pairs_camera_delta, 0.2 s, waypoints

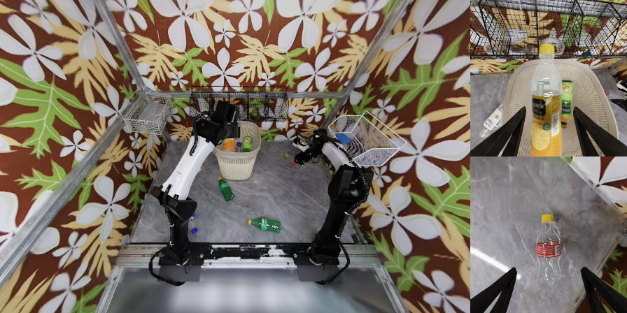R 414 4 888, -12 27 96, 80 -55 25, 94. L -28 -127 666, 15 -21 97, 99 2 -15, 72. Camera 797, 0 -63 -78

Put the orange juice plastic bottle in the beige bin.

R: position x=-4 y=+12 z=+35 rotation rx=+0.3 ry=-1.5 rz=-1.4 grip=+1 | L: position x=-1 y=-2 z=-4 rotation rx=+0.5 ry=+0.4 rz=-0.2 grip=+1
